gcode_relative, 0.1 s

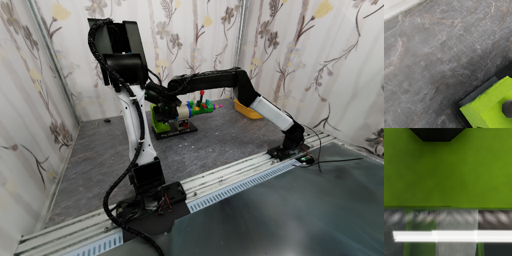R 354 164 105, 70 0 -71, 1 -100 0, 37. L 444 262 259, 54 -45 -71, -59 -80 7, 35. Camera -328 326 430, 80 -37 -48, -42 -91 0

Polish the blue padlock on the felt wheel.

T1 G91 G1 X0.1 Y0.1 Z-0.3 A0.0 B0.0 C0.0 S0.0
T2 G91 G1 X0.0 Y0.0 Z0.0 A0.0 B0.0 C0.0 S36.1
